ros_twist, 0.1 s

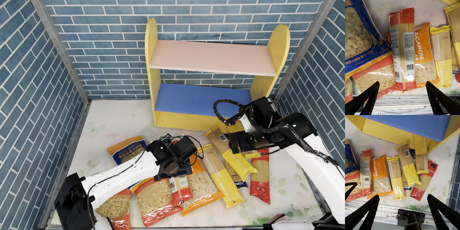R 259 -197 277, 41 7 -91, 18 -98 1, 92. L 216 55 147, 28 -10 -95, 13 -98 14, 92. Camera -114 59 882, 64 0 -77, -1 -100 -1

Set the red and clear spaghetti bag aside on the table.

right_twist: {linear: {x: 0.000, y: 0.000, z: 0.000}, angular: {x: 0.00, y: 0.00, z: 0.00}}
right_gripper: {position: 0.092}
left_twist: {linear: {x: -0.009, y: 0.000, z: -0.020}, angular: {x: 0.05, y: 0.01, z: 0.01}}
left_gripper: {position: 0.092}
